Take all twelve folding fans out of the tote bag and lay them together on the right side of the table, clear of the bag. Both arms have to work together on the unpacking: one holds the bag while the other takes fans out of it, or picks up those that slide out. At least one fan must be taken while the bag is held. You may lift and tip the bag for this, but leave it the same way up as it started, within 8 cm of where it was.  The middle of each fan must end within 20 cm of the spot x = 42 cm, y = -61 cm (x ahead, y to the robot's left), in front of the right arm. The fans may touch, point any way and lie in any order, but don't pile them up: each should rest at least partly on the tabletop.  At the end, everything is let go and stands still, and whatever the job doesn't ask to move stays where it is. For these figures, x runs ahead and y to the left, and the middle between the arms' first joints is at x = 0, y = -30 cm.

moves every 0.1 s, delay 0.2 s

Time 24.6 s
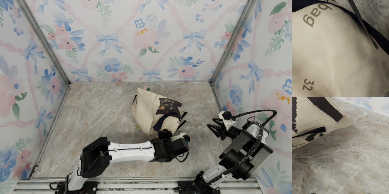C551 R587685352436535569573500568048 L526692344511547587517586452007

L521475499520503471493
L521475498521505474493
L521477502522506478493
L521484505523507482493
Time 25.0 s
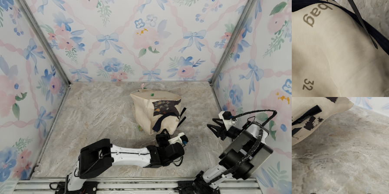C551 R587685352436535569573500568048 L526692345514529594535588467007

L522491513522507488493
L522495520522507493493
L521491530519509496493
L519483541517512494493
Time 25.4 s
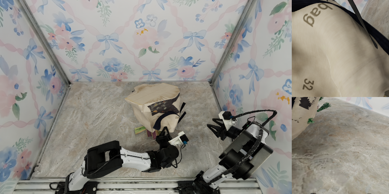C551 R587685352436535569573500568048 L527690347509508599547588488007

L518477545516515494493
L518477545515517496493
L522478542514521499493
L527480538514524502493
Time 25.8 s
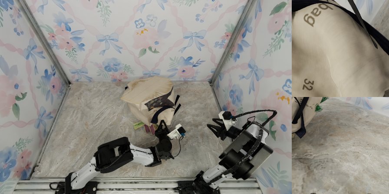C551 R587685352436535569573500568048 L522690360497498600549587503007

L529480537513525504493
L530481539513526505493
L531483538512526506493
L535487525511527507493
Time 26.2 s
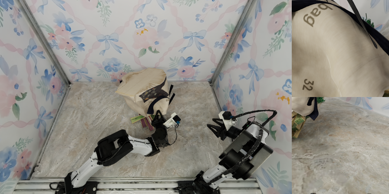C551 R587685352436535569573500568048 L517687374492494600552585509007

L536490521510526509493
L538493518509526509493
L539495518509526510493
L539497514508526510493
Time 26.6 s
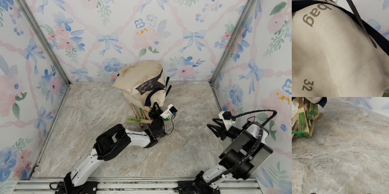C551 R587685352436535569573500568048 L514683385492491599553584512007

L536501513507524511493
L536506511507524511493
L536507510506523511493
L536507509506523511493
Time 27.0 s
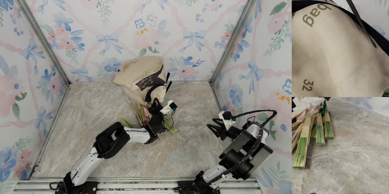C551 R587685352436535569573500568048 L514680390493489599554583513007

L535506509506523511493
L536505509506523510493
L535505509506523510493
L536507507506523510493
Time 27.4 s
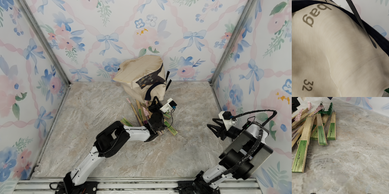C551 R587685352436535569573500568048 L514680393493489599553584513007

L536508504506524510493
L537508501506524510493
L537507500506524509493
L536507499506523509493
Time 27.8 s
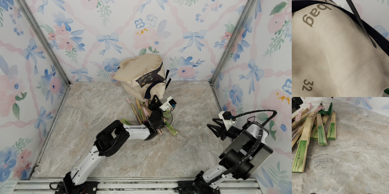C551 R587685352436535569573500568048 L514679395493489599553584513007

L536507499506523509493
L535505499506522508493
L533499498506521506493
L530492497506520503493
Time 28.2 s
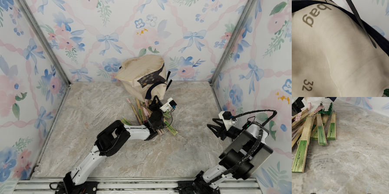C551 R587685352436535569573500568048 L515682396496489599550586511007

L527488497506518501493
L524489496505517501493
L521492497504514501493
L518494497503512501493
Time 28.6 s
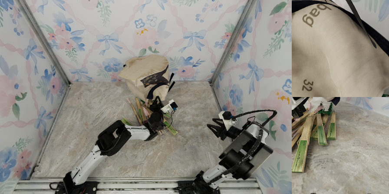C551 R587685352436535569573500568048 L518683396503487599548587510007

L515496497502510501493
L512497497502508501493
L508498498501505501493
L504498499501503501493
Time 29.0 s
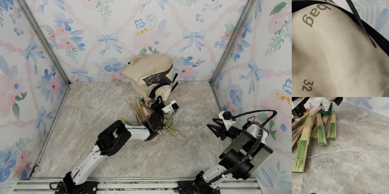C551 R587685352436535569573500568048 L521682396510485598548587508007

L501499499
hold
hold
L499498500
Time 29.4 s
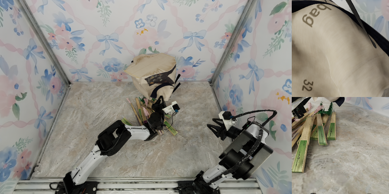C551 R587685352436535569573500568048 L523682395515484598548588507007

L499498500
L499498500
L499498500
L499498500
L499498500
hold
L491492492494498496493
L483486484488497493493
L477475479484496489493
L475460479485495484493
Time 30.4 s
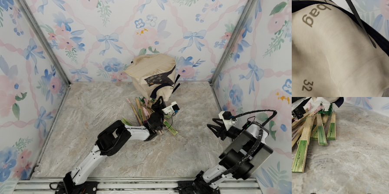C551 R587685352436535569573500568048 L522683395514487598547588505007

L476456481487496481493
L475466483486496481493
L473479488486496483493
L471487491485496483493
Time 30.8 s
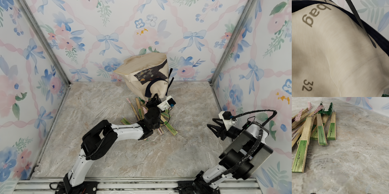C551 R587685352436535569573500568048 L514668389509496599561579498007

L469487495487496483493
L467485499488495482493
L463481504489493481493
L464480506490493481493
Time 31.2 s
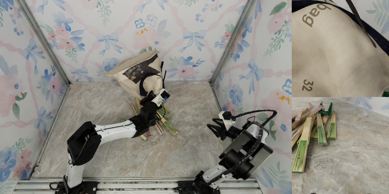C551 R587685352436535569573500568048 L506658386507504600576565492007

L466477507490493480493
L467473508490492479493
L465470505491492478493
L463471502491493477493
